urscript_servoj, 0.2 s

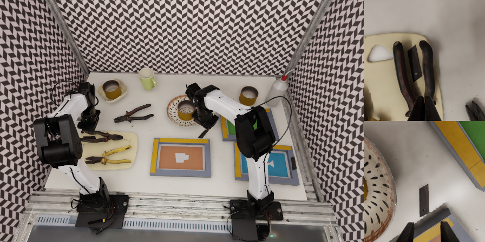R joints 34 116 93 -64 9 71, 346 -108 77, 12 -11 -99, -62 -79 2, 28. L joints 11 97 69 -55 -15 -73, 310 413 84, 4 27 -96, 100 -8 2, 0. Camera -191 -28 926, 55 3 -84, 4 -100 -1
servoj([0.5855, 2.0284, 1.6242, -1.1215, 0.1496, 1.2357]) # right
rq_move(173) # right
servoj([0.1925, 1.6969, 1.2106, -0.9634, -0.2675, -1.2706]) # left
rq_move(255) # left

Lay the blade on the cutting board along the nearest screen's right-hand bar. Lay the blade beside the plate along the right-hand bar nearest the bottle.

servoj([0.2383, 1.7196, 1.2302, -0.9966, -0.2957, -1.3016]) # left
